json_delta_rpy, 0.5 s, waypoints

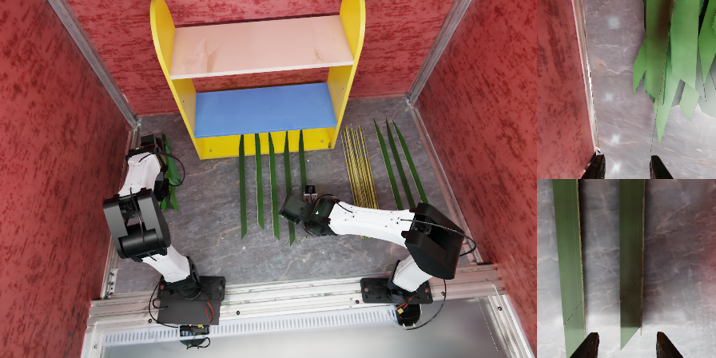R 189 -53 50, 33 1 -94, 4 -100 0, 37. L 255 463 93, -11 45 -88, 11 -88 -46, 30. Camera -150 47 968, 48 3 -88, 1 -100 -2

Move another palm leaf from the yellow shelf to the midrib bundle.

{"right": {"position": {"x": -0.2, "y": -2.5, "z": -30.8}, "rotation": {"roll": -0.5, "pitch": 0.3, "yaw": -0.1}, "grip": 0.43}, "left": {"position": {"x": -7.7, "y": -37.0, "z": 2.7}, "rotation": {"roll": -7.1, "pitch": -1.3, "yaw": 3.4}}}
